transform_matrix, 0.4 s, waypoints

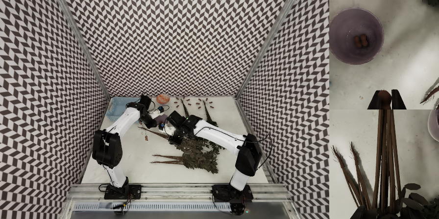R 252 24 149, 14 32 -94, 93 -37 1, 51. L 363 139 140, 17 -35 -92, -83 -56 6, 13. Camera -115 55 888, 63 2 -78, 0 -100 -2
right matrix: 0.345 0.929 0.136 0.252 0.870 -0.371 0.324 0.024 0.351 0.007 -0.936 0.149; gripper: 0.051
left matrix: 0.538 -0.826 0.170 0.363 -0.750 -0.561 -0.351 0.139 0.386 0.061 -0.921 0.140; gripper: 0.013

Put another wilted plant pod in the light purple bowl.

right matrix: 0.350 0.927 0.132 0.253 0.870 -0.374 0.320 0.022 0.346 0.003 -0.938 0.149; gripper: 0.047
left matrix: 0.540 -0.824 0.173 0.384 -0.749 -0.564 -0.349 0.111 0.385 0.059 -0.921 0.143; gripper: 0.009
